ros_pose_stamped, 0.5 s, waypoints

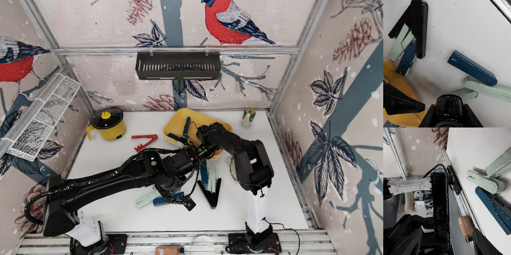R 246 -7 169, -48 83 -28, 14 -25 -96, 59. L 168 4 166, 21 -16 -96, -62 74 -26, 30. Camera -128 -54 869, 65 -1 -76, -1 -100 0
right_pose: {position: {x: 0.2458, y: -0.0074, z: 0.1688}, orientation: {x: -0.775, y: -0.206, z: 0.159, w: 0.577}}
right_gripper: {position: 0.0593}
left_pose: {position: {x: 0.1683, y: 0.0037, z: 0.1664}, orientation: {x: -0.342, y: 0.930, z: -0.114, w: 0.072}}
left_gripper: {position: 0.0305}

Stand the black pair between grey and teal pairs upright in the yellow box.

right_pose: {position: {x: 0.2189, y: 0.0348, z: 0.1640}, orientation: {x: -0.774, y: -0.210, z: 0.153, w: 0.578}}
right_gripper: {position: 0.0605}
left_pose: {position: {x: 0.1679, y: 0.0037, z: 0.1663}, orientation: {x: -0.342, y: 0.930, z: -0.113, w: 0.071}}
left_gripper: {position: 0.0065}
